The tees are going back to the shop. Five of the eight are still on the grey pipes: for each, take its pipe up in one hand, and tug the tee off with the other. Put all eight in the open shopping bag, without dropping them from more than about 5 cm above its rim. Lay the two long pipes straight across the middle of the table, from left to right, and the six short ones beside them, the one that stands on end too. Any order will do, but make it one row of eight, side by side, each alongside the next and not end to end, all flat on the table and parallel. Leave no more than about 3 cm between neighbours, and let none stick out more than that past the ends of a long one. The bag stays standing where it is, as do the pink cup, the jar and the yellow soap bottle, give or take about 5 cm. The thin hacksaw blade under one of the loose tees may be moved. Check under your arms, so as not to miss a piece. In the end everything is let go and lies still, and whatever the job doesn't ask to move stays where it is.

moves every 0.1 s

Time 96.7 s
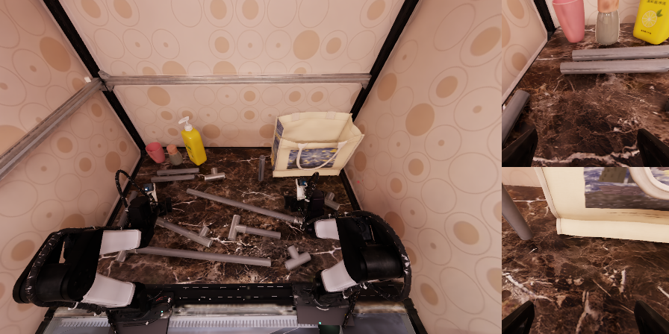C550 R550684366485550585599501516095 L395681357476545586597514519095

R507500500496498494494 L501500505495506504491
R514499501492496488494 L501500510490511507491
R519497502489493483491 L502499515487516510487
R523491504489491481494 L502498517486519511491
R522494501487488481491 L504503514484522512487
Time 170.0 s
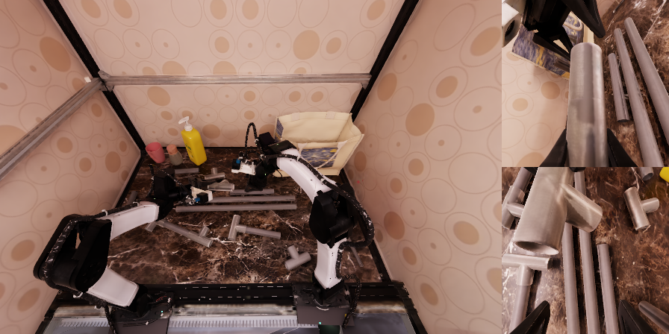C550 R495658361446584505507499600066 L464659359585528545504580440032

R510463494500499509500 L517498512506493499490
R511463495501499509500 L519499512506493499490
R508467495502500508500 L515497508505495499490
R504474493502499506500 L512493509506495498490
R499478492502499505500 L510491510506495498490
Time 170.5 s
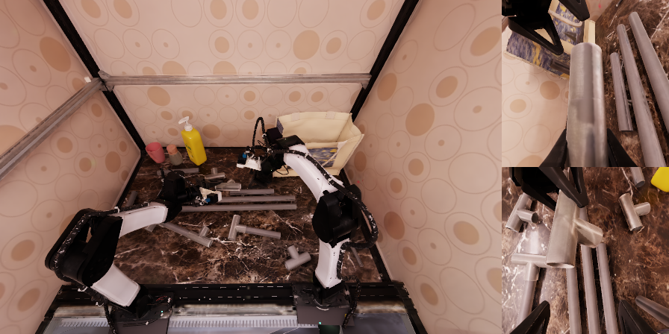C550 R499653361442581504508501600066 L470661360583529548505581442032

R499480493502499504500 L511491510506496498490
R498480494503499504500 L512491508506497498490
R498480495503499504500 L510490508506497498490
R498482496503499504500 L509489508506496498490
R499487497502499503500 L509489508506496497490
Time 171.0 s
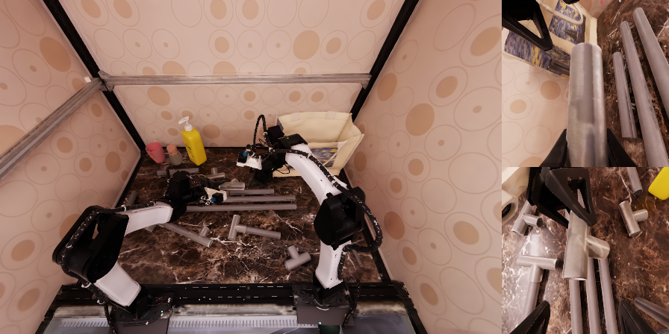C550 R498648360439579504507500600066 L474662362581529551506582443032

R499495498 L509490508506497497490
L506490507505497497490
R500504501 L503489507505498497490
R501504501 L501487506505498497490
R500503501 L501487505505498497490
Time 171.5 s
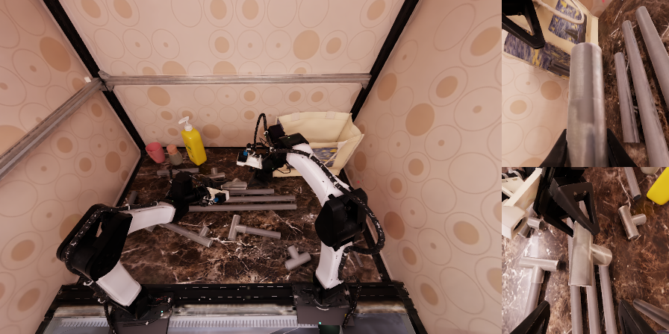C550 R498647359438578505506499600066 L475663363581528552507582444032

R500504501 L501488505505498498490
R500503501 L501488505505498498490
R500503501 L501490504504499498490
R501503501 L501491502503499498490
R501503501 L501494501
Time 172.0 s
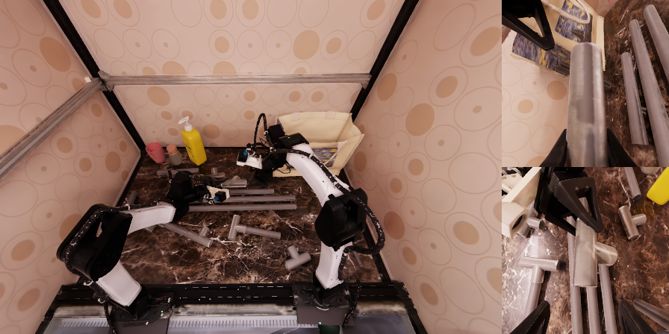C550 R498647359438578505506499600066 L476661364580526554509584446032

R500503501 L500497500
R500503501
R500503501
R500503501
R500503501
R500503501
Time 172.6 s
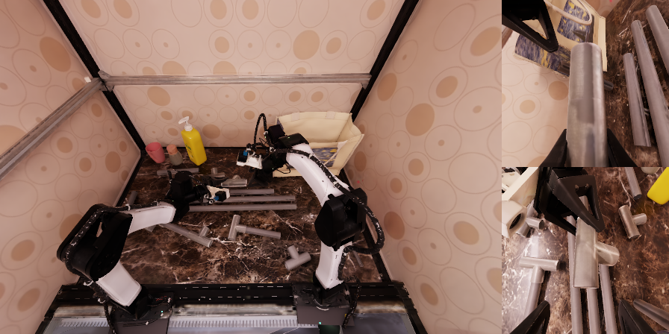C550 R498647360438578504506500600066 L476660364580524554510584447032

R501502501
hold
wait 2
R496507501501501500500
R492514502501502500500
R487522502
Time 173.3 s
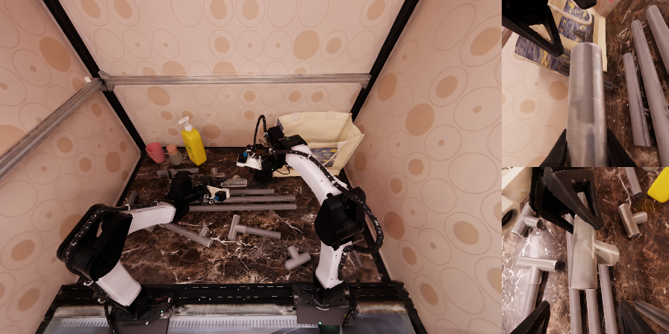C550 R498650360438579504507500600066 L476660364580524554510584447032

R483524503501503500500
R482520503
R483517504502501500500
R487513505
R490512505
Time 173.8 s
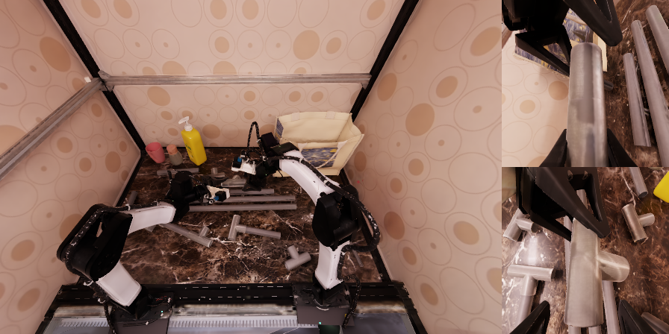C550 R492656360437578505507499600066 L476660364580524554510584447032

R493512503
R494511501
R496509500500501498460
R497508500500500498460
R498507499500500498460
